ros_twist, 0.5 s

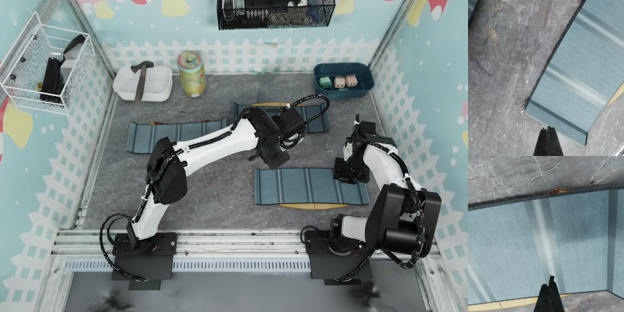R 193 -345 65, 5 -1 -100, -21 -98 0, 0. L 235 -108 142, 18 -21 -96, -86 -50 -6, 0. Camera -169 4 902, 48 1 -88, -1 -100 -2

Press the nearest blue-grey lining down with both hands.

right_twist: {linear: {x: -0.001, y: 0.000, z: 0.000}, angular: {x: 0.00, y: 0.00, z: 0.00}}
right_gripper: {position: 0.000}
left_twist: {linear: {x: -0.042, y: -0.065, z: -0.084}, angular: {x: 0.12, y: 0.12, z: -0.16}}
left_gripper: {position: 0.000}
